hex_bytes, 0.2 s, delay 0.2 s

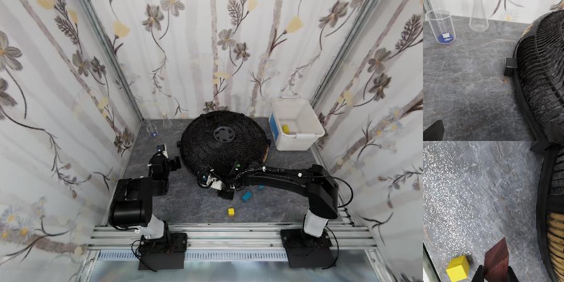R 38 771 314, -20 97 11, 25 -5 97, 19. L -245 779 514, -5 42 91, 99 -7 8, 94. Camera 870, -1 78 62, 100 2 0

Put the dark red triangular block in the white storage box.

7F880080B8047F37FBFFF800800800800800800000
